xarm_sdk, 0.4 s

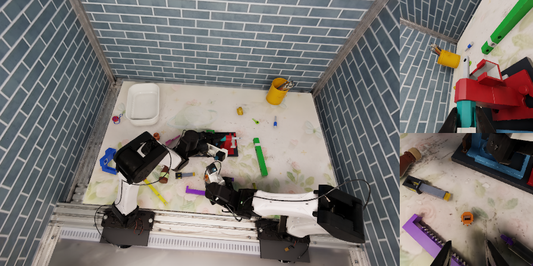R 157 -15 65, 59 38 -71, 54 -84 0, 39. L 350 -46 96, 52 -82 -23, -46 -4 -88, 22. Camera -107 35 911, 51 2 -86, 7 -100 2
right.set_servo_cartesian([156.8, -15.5, 65.0, 180.0, -44.4, 32.9])
right.set_gripper_position(358)
left.set_servo_cartesian([350.3, -46.3, 96.1, -104.6, -23.9, -141.8])
left.set_gripper_position(201)

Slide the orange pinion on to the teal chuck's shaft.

right.set_servo_cartesian([159.0, -13.9, 67.3, 179.5, -45.3, 32.7])
right.set_gripper_position(352)
left.set_servo_cartesian([350.3, -48.5, 97.1, -104.5, -23.9, -142.1])
left.set_gripper_position(99)
